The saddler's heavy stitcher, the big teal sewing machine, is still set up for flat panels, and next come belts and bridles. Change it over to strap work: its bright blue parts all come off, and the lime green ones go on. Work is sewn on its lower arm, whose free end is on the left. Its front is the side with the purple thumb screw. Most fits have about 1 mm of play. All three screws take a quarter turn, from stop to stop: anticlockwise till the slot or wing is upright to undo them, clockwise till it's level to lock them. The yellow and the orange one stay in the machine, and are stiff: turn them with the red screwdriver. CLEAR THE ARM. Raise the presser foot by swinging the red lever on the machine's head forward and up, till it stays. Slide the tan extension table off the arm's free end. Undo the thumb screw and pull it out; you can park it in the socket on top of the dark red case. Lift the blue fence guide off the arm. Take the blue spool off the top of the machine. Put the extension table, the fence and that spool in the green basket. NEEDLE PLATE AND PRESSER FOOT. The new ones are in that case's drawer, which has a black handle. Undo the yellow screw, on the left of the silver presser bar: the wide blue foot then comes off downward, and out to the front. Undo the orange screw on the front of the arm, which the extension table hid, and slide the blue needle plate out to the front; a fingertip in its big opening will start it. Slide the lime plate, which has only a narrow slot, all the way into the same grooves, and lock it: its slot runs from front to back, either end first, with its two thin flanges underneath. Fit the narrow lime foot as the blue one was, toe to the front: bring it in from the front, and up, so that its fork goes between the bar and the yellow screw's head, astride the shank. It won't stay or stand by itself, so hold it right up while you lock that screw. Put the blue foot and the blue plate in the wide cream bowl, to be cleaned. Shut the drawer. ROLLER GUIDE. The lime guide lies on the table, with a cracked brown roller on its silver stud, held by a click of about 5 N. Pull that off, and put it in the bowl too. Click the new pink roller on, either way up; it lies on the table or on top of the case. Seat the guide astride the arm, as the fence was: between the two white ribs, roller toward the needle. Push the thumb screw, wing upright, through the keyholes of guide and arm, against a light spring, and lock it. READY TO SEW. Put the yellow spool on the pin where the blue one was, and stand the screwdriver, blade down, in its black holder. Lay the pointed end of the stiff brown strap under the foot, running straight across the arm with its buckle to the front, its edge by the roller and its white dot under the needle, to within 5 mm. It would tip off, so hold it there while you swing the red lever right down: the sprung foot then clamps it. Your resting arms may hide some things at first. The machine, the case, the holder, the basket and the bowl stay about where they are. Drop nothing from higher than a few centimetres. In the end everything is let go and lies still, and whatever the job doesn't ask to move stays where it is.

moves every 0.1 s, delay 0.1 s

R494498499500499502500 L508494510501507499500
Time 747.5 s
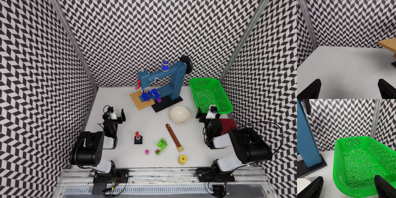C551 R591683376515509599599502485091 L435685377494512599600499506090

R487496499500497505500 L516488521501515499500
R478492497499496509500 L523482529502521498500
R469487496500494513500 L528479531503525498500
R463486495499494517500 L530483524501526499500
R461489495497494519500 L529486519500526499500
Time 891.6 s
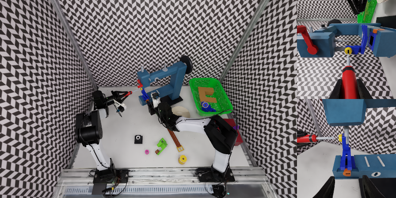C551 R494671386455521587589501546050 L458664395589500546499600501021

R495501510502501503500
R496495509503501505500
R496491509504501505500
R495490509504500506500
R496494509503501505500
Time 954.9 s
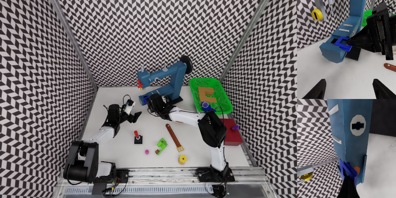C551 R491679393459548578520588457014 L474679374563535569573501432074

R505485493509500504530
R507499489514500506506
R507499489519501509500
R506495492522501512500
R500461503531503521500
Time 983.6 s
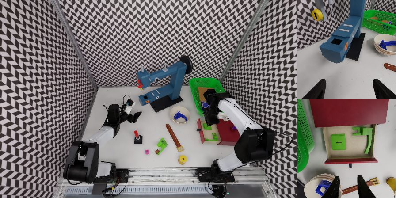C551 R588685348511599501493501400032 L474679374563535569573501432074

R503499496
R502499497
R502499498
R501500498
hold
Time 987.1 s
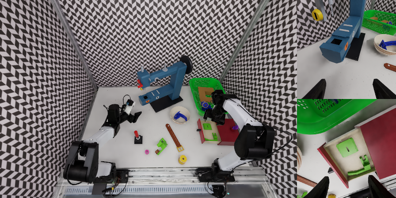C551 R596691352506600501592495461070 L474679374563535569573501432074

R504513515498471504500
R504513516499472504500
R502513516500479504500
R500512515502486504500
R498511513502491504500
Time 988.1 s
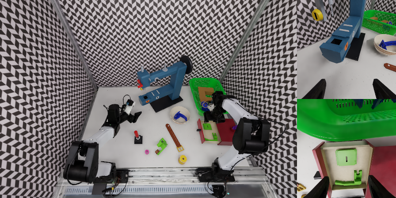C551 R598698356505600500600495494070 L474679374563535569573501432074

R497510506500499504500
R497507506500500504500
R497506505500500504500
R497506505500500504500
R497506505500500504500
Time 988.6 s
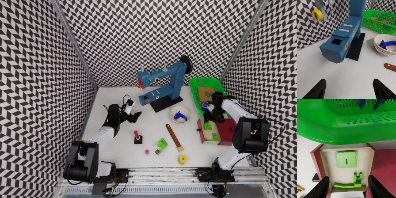C551 R598700356504600500600496495070 L474679374563535569573501432074

R497505504
R498502503
R499500503
hold
hold
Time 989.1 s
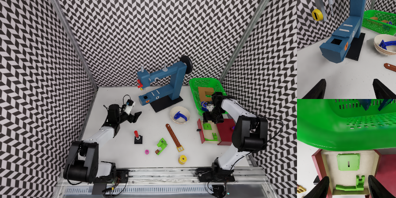C551 R598701357501600500600499495070 L474679374563535569573501432074

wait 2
R500506500
R500513500
R500518499
R500519497500500500500
R500516498
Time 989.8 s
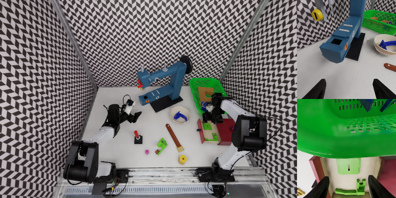C551 R598705357501600500600499495070 L474679374563535569573501432074

R500513499
R500512500
R500513498
R500513497
R500512497
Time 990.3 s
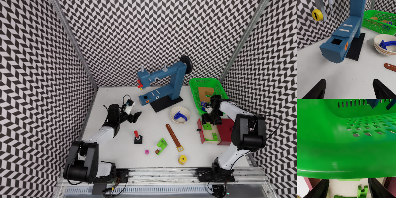C551 R598709358501600501600499495070 L474679374563535569573501432074

R500508497
R500506497
R499504496
R499504495
R499504495
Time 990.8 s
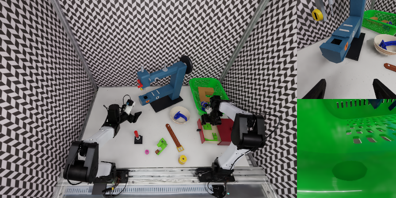C551 R598710358501600502600499495070 L474679374563535569573501432074

R499504494
R499503496
R499501497
R500500499
hold
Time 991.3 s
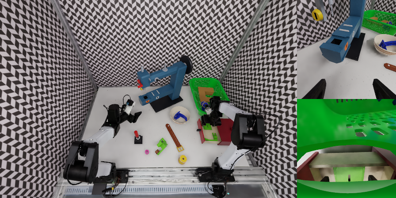C551 R598711357501600500600499495070 L474679374563535569573501432074

R500502500
R500504500
R500506500
R500507500
R500508498
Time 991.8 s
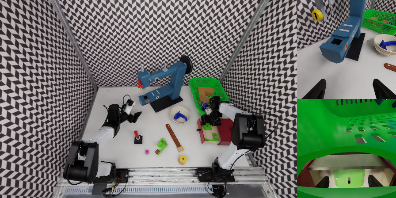C551 R598711358501600502600499495070 L474679374563535569573501432074

R499509497
R499511496
R499512495497500500500
R499510493496500501500
R499509491495500501500
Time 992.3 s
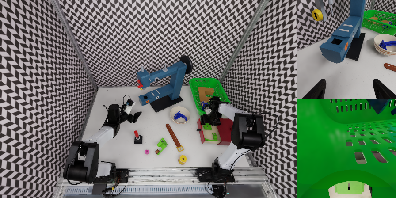C551 R598713360502600505600499495070 L474679374563535569573501432074

R499508489495500501500
R499507489494500500500
R499507488494500500500
R499507488494500500500
R500500500500500500500
hold
R500499500
R500498500
R500497500
R500496500
R500495500
R501495500
R501495500
R501495500500500500460
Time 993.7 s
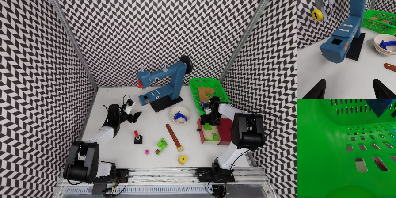C551 R598713360501600506600499495070 L474679374563535569573501432074

R500495500500500500460
R500495500500500500460
R501495500500500500460
R501495500500500500460
R501490502
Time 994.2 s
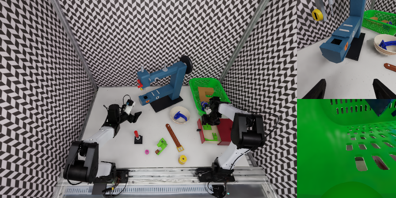C551 R598713360501600505600499495055 L474679374563535569573501432074

R501485505503500499490
R501481507504500499490
R501478511507500499490
R501474512508500499490
R501472513508500499490
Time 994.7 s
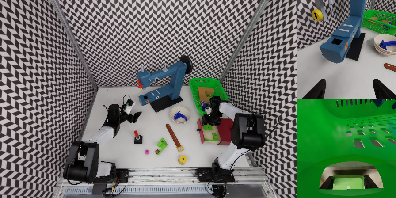C551 R598710358501600501600500495055 L474679374563535569573501432074

R502471513508500499490
R501472511507500499490
R501473510507500499490
R501473509507500499490
R501473510507500499490
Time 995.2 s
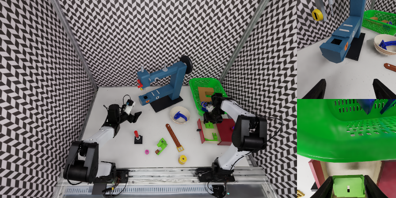C551 R598703358501600502600499495055 L474679374563535569573501432074

R501472510507500499490
R501478510507500499490
R501483510507500499490
R501488510507500499490
R502489511507500499490
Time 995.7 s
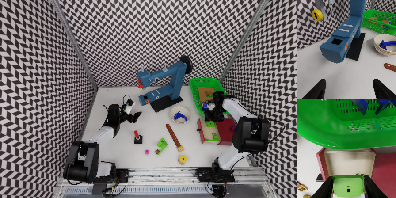C551 R598698358501600501600500495055 L474679374563535569573501432074

R502489512508500499490
R502489513508500499490
R502490513508500499490
R501493511506500499490
R501497507504500499490
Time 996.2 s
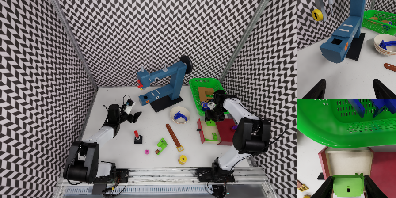C551 R598696359501600505600499495055 L474679374563535569573501432074

R501500504
R500500501
hold
hold
hold
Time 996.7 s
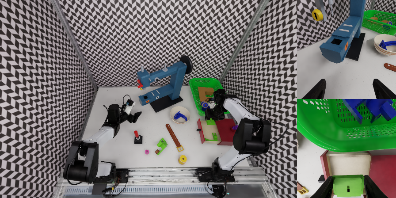C551 R598695361501600508600499495055 L474679374563535569573501432074

R485498496500501505490 L509498496498497496500
R470496492500502511490 L519496491496493493500
R460494489500503515490 L524494487494490491500
R451496488499504518490 L524493487494488489500
R448499488497505520490 L518494491494485489500
R447500489496506521490 L515497493493483488500
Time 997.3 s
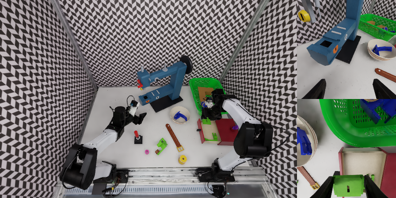C551 R586692360488598513599513494055 L483677369562533571577491437074

R447501493496506521490 L515498494493483488500
R446500498496506520490 L515497495493483487500
R446499502497506520490 L514497496494483487500
R459500502497505516490 L507498498496486490500
R460501504497505516490 L507500498496485490460
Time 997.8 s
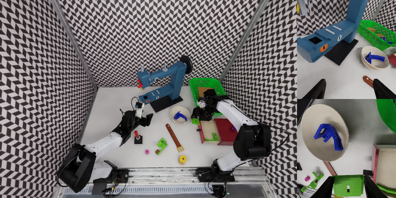C551 R569690360470595513595531491055 L492676365557532576582477448074

R458501506496506516490 L509502497495485490460
R451502508496505517490 L516503494494485489468
R460504506495504514490 L510504497495487491489
R461504509495504515490 L508502498495486490494
R459503511495504515490 L510499498496485489500
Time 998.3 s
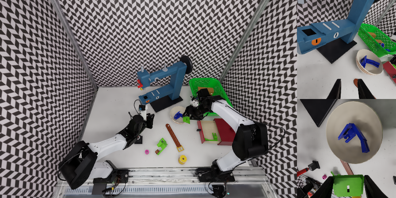C551 R554688362455588514587547486055 L498678362550532581585465461025

R451501514496504517490 L517498495496485488500
R459500512497503514490 L512496499497488490500
R459498514497503515490 L511495500498486489500
R458496516498504515490 L512496499498485488500
R453496517498503516490 L518499495497486488500
